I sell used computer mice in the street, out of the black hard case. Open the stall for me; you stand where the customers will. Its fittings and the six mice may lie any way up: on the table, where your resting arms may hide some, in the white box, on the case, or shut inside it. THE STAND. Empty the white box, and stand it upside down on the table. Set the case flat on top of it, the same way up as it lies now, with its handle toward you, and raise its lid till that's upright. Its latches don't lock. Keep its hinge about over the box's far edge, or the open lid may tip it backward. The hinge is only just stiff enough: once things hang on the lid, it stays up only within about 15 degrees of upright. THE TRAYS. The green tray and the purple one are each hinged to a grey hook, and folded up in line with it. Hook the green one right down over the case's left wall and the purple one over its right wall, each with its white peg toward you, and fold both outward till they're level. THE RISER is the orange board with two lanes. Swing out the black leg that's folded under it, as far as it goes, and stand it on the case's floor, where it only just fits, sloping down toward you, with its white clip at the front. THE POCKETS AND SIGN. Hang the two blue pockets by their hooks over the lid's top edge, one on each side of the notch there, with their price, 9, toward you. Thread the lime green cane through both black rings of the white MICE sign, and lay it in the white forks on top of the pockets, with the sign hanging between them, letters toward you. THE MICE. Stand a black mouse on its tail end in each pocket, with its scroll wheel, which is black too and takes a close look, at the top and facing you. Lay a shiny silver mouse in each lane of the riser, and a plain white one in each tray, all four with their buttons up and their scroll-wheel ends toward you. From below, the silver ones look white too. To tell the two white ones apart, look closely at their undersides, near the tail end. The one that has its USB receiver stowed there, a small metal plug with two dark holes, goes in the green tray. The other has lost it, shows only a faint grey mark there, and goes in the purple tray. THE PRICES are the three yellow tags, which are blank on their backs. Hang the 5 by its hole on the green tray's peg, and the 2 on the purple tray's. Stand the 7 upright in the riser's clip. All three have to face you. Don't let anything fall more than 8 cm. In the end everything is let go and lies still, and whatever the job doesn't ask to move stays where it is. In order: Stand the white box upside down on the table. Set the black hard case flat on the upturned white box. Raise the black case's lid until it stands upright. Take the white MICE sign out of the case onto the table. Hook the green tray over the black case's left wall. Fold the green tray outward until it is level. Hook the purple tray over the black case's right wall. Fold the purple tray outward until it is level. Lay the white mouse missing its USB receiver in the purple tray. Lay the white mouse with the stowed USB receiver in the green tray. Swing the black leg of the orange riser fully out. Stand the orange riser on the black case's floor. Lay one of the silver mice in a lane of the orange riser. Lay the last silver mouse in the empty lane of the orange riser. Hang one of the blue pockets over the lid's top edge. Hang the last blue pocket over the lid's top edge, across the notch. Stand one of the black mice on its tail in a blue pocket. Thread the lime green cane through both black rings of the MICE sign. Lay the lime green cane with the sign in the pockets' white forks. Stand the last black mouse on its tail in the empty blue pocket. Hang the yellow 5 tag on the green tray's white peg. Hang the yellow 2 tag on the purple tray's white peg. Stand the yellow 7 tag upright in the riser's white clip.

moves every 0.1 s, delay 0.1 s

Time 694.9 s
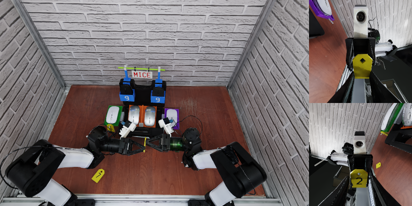C551 R494675335400498506500595530048 L493676328600502491499405468035

R497498503
R497498503
R497498503
R497498502
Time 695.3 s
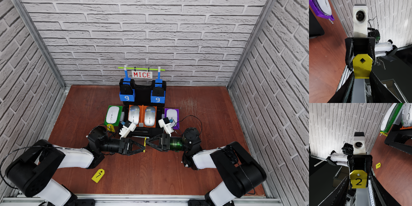C551 R494675336400498507500595530048 L493676328600502491499405468035

R498499501
hold
hold
hold
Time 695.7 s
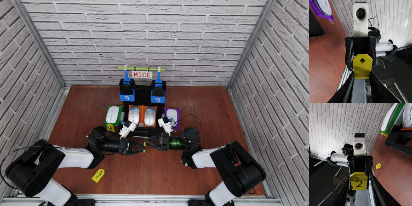C551 R493675336400498507500595530048 L493676328600502491499405468035

R500500500500500500483
R500500499500500500483
R500500499500500500490
R500501499500500500495
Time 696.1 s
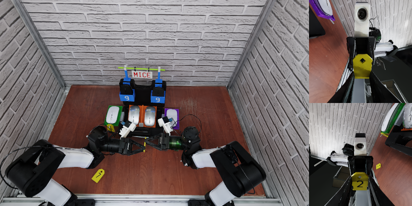C551 R493675336400498507500595531035 L493676328600502492500405469035

hold
hold
R500501499500500500506
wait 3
L500500499500500499517
L500499500500500499517
L500500499500500500511
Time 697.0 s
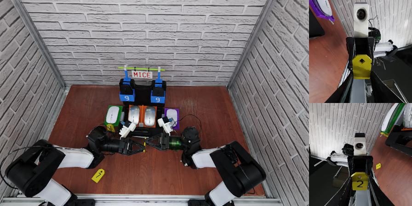C551 R493675336400498506500595531035 L493675328600502492499406467046

L500503499
L500504499497500501500
L500504499497500501500
L492504500
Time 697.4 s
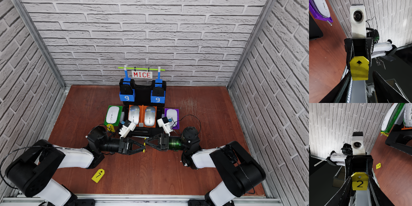C551 R493675336400498506500595530035 L493675328600501492498406466051

L484504501
R500501503502506498500 L470503502499500502500
R498504506503512497500 L459502502501500503500
R498504507503514496500 L460502499501501504500
